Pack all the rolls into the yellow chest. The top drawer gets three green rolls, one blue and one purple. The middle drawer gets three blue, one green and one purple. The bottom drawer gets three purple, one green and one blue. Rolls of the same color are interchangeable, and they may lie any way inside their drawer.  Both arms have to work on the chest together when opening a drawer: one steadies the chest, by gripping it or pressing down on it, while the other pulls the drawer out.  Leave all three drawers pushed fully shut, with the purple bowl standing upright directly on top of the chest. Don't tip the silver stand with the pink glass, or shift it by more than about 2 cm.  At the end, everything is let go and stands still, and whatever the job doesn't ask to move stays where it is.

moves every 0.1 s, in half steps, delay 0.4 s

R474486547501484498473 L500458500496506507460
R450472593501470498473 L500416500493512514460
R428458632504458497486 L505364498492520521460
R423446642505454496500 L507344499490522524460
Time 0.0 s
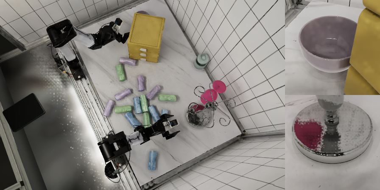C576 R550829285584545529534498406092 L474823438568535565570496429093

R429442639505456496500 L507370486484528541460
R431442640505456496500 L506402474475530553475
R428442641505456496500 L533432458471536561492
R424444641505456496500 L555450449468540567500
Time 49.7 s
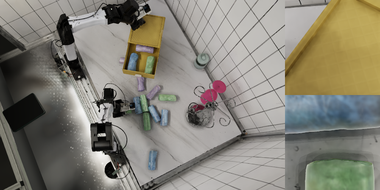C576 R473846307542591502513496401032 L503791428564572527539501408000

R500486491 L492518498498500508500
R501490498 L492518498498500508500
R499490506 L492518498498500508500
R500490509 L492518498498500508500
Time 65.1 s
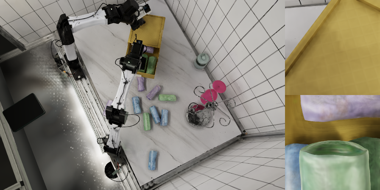C576 R493796370509590542598499482030 L503791428564572527538501408000

L492518498498500508500
L492518498498500508500
R500500500500500500518 L492518498498500508500
R501500498500500500518 L492518498498500508500
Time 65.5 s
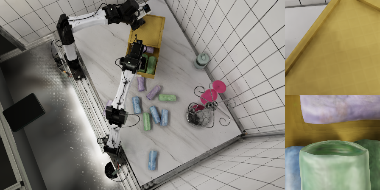C576 R493797371509590543598499482030 L503791428564572527538501408000

R501500498500500500514 L492518498498500508500
L492518498498500508500
L492518498498500508500
L492518498498500508500
R500450504513500496500 L492518498498500508500
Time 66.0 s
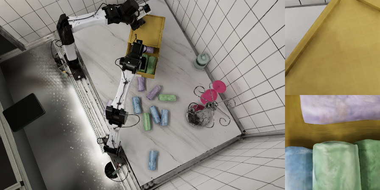C576 R493796371509590543598499482046 L503791428564572527538501408000

R501398507531500491500 L492518498498500508500
R499368493547500488500 L492518498498500508500
R498356477557500484500 L492518498498500508500
R492410440557500489500 L492518498498500508500
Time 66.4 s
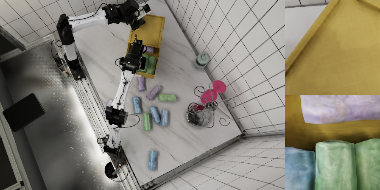C576 R493796371509590543598499482046 L503791428564572527538501408000

R492464424556500491500 L492518498498500508500
R495508417551500492514 L492518498498500508500
R497512427553498493514 L492518498498500508500
R504520448564496490507 L492518498498500508500
